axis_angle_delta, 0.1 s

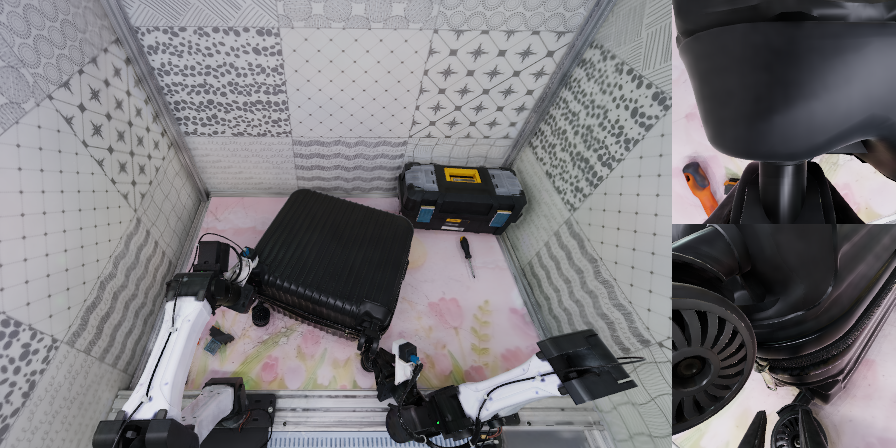R 104 -56 99, 84 45 -30, 37 -88 -31, 22. L 238 288 160, 37 -13 -92, -36 -93 -2, 45. Camera -106 62 887, 62 -1 -78, -1 -100 1

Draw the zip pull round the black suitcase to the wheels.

right position: 0.7 1.7 0.6; rotation: 0.98 -0.03 -0.20 3.9; gripper: 2.1
left position: -0.1 -0.2 -0.1; rotation: -0.13 0.17 -0.98 1.4; gripper: 0.0
